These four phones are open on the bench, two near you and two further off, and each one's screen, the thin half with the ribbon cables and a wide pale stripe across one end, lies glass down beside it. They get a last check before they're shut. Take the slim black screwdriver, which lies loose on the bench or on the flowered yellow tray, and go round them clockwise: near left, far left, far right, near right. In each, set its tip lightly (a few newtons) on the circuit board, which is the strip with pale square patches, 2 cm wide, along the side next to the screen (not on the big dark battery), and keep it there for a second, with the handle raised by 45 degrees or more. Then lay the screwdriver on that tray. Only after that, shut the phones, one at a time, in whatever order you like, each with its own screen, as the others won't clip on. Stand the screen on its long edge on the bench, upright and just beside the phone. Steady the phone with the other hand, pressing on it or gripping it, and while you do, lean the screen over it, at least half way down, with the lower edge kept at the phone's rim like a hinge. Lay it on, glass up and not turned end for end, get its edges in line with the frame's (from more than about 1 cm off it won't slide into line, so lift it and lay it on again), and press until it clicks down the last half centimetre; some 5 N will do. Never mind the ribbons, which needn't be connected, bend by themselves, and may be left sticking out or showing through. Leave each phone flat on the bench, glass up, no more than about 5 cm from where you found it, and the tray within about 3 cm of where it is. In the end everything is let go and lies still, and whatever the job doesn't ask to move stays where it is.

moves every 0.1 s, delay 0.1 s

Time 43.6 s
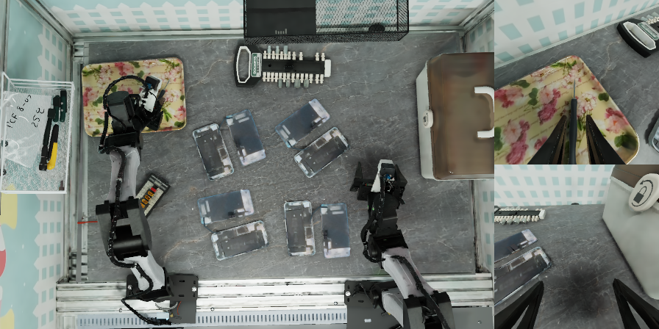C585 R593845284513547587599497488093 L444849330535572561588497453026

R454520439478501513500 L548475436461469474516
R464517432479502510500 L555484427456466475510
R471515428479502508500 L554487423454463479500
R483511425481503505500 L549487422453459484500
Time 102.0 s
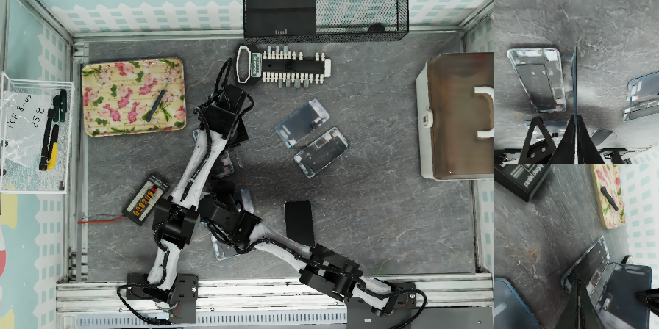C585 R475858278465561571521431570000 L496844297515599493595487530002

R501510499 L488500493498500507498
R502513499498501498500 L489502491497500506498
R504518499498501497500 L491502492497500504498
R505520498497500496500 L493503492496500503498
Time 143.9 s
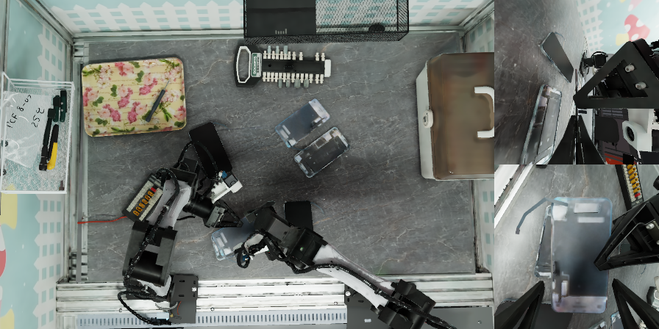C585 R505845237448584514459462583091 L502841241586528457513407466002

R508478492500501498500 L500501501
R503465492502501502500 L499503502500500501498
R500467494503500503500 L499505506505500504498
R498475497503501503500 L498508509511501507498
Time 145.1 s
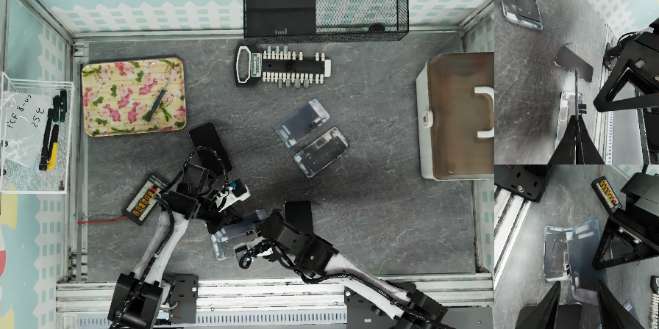C585 R503836235437576517483466593040 L502837244575562476522443421002

R491492498469533544466 L496500529543498513498
R492492498469529544478 L497498530544497512498
R494496499472524540494 L497496530543496511498
R496499500474520536500 L498493530543496509498
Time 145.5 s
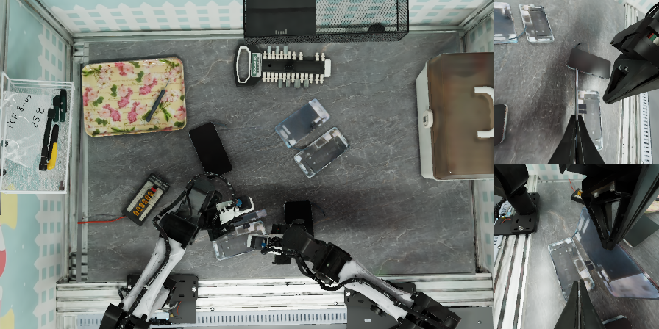C585 R506842233422559520523497597000 L501837246567574500523479405002

R501509497479515524500 L499497523536497507498
R506524494482511513500 L499501515529498505498
R509524493488507505500 L499509508517499504498
R509521494492505502500 L499513504508499503498
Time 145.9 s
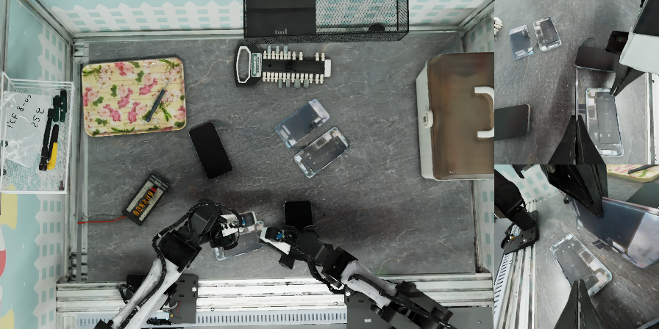C585 R510852231417552520537524590000 L501838244562576518521506402002

R505509498497503502500 L499513506504498503498
R502504500499502502500 L499512507503498502498
L500507511504498501498
L501503513505497501498
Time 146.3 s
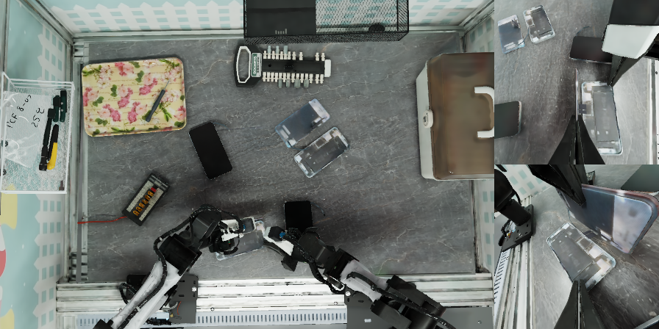C585 R512857230418554519540529587000 L499843241560579516519505402002

L503499515506497500498
L503497515507498499498
L503497515507498499498
L503497515507498499498
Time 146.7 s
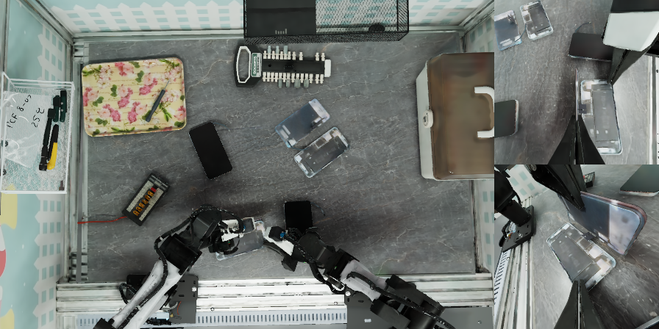C585 R512857230418554519540529587000 L499844241559579516519505402002

L503498513506498500498
L502498510505498500498
L501498507503499500498
L501498503
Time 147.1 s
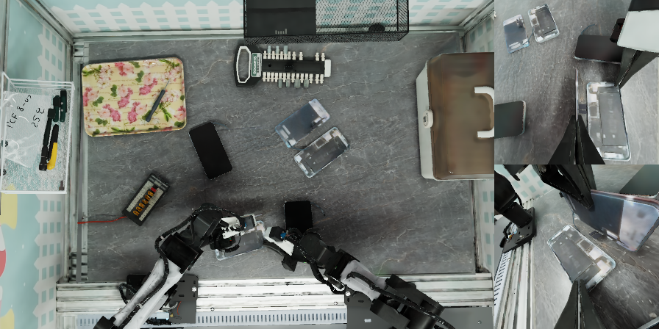C585 R512856230417552520539529587000 L499844244559578520521509403002

hold
hold
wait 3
R502504499 L502500494496500498498
R503507499499500498500 L503501488491500497498
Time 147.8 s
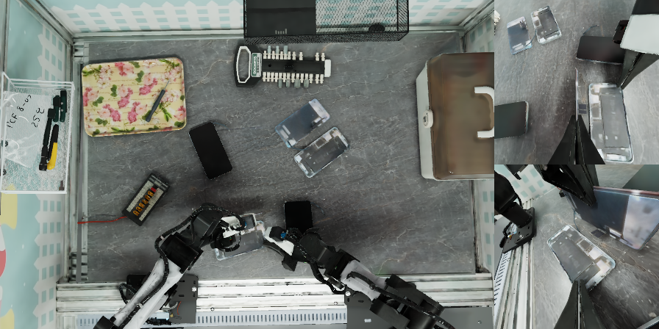C585 R512857230417552520539529587000 L500844245559578521522510403002

R503510499498500497500 L503501486490501496498
R502509499498500497500 L503502485490501496498
R503512498497500496500 L502502487491500497498
R504514497497500495500 L502502490493500498498
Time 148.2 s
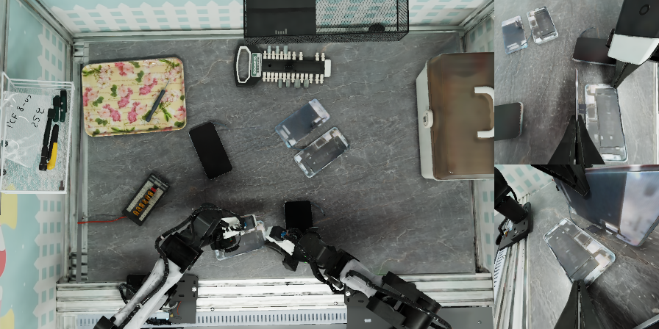C585 R513860229419555519541530586000 L500844243561578518521506402002

R508520495495500492500 L500505491493500500498
R514527492493501489500 L499509491492500501498
R520534490491501485500 L499512490491500502498
R525541487490502482500 L499513490491500502498
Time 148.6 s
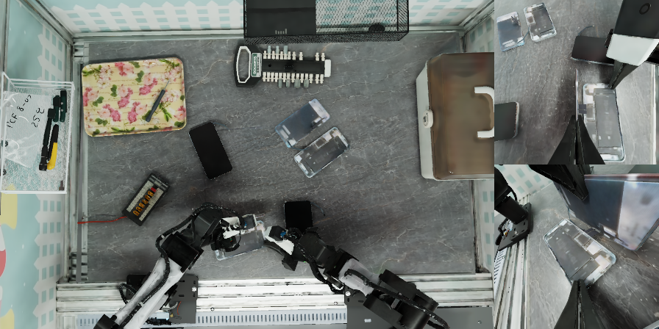C585 R513860230418554519540530587000 L500844243560578516522504402002

R526543486489502481500 L499511491491500502498
R528546485489502480500 L499511491492500501498
R528546485488502480500 L500507491493500500498
R529545484488502479500 L499506491493500501498
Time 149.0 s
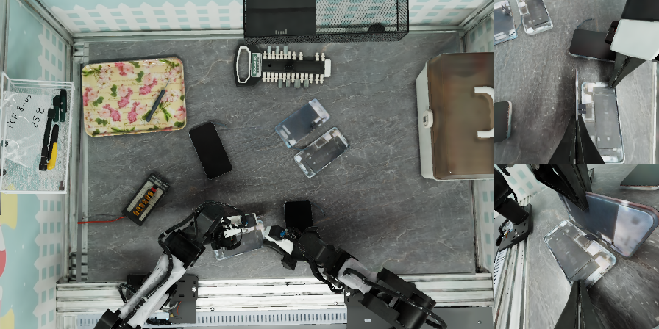C585 R512860230418553519540530587000 L500847242558580513521501402002

R530545484488502479500 L499506491493500501498
R531545483488502479500 L499506491494500501498
R531545483488502479500 L498506491494500501498
R531546483488502479500 L498506491494500501498
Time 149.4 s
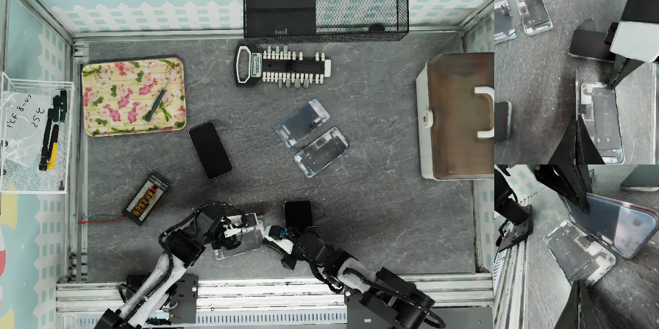C585 R512860230417553519539530587000 L500847242558580513521500402002

R531545483488502479500 L498506491494500501498
R531545483488502479500 L498506491494500501498
R531545483488502479500 L498506491495500501498
R531545483488502479500 L497506492495500501498
R531545483488502479500 L497509492494500502498
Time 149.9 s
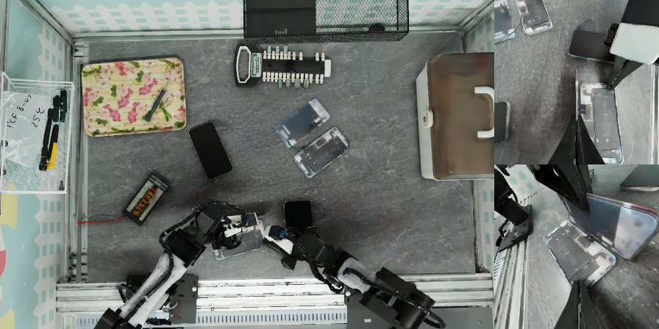C585 R512860230417553519539530587000 L501847242559580512522499402002

R531546483488502479500 L496511491494500503498
R531545483488502479500 L496511491494500503498
R531545483488502479500 L495511491495500503498
R531546483488502479500 L495511492495500503498
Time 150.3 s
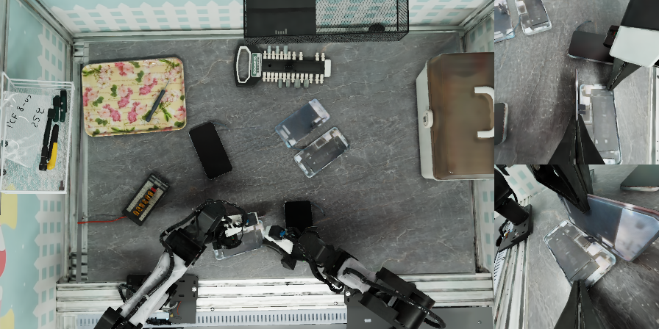C585 R512860230417553519539530587000 L501847242559580511522497402002

R531545483488502479500 L494511491495500503498
R531545483488502479500 L494511491495501503498
R531545483488502479500 L494511491495501503498
R531545483488502479500 L494511491495501503498
R531545483488502479500 L494511492496500503498
R531545483488502479500 L494510492496500503498
R531545483488502479500 L494511492496500504498
R531545483488502479500 L491509498502497505498
R531545483488502479500 L489506504508494507498
R531545483488502479500 L487499505518492508498
R531545483488502479500 L486491506527490508498
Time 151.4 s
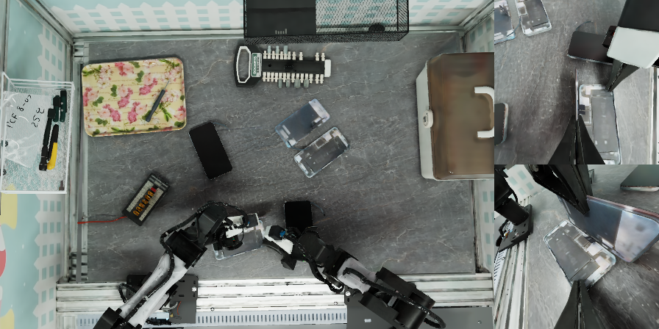C585 R512860230417553519539530587000 L502847241559580514522501402002

R531545483488502479500 L486485508534488508498
R531545483488502479500 L488479513538486506498
R531545483488502479500 L493478516539485504498
R531545483488502479500 L497476516540485502498
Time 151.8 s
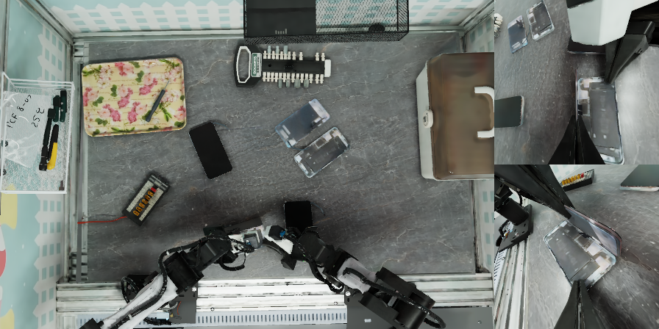C585 R512860230417553519539530587000 L499847236552578535521528406002

R531545483488502479500 L500477514540485502498
R531545483488502479500 L501477513540485500498
R531545483488502479500 L501477511538485499498
R531545483488502479500 L501477509537485497498
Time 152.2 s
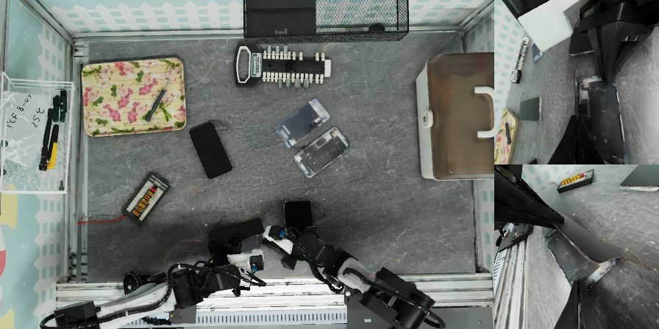C585 R512860230417553519539530587000 L501848232546567558516558420002

R531545483488502479500 L502480505531488497498
R531546483488502479500 L503483501526490496498
R531545483488502479500 L508478498518492492498
R531545483488502479500 L514474495512494489498
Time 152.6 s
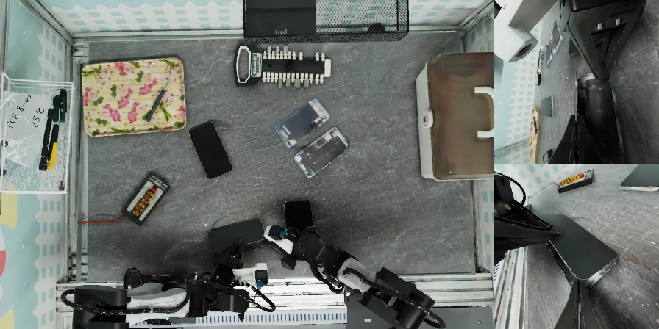C585 R512860230417553519539530587000 L501851228540555573509577437002

R531545483488502479500 L512481497507494490498
R531545483488502479500 L509489498504495492498
R531545483488502479500 L502498499503496496498
R531546483488502479500 L499502500503497498498
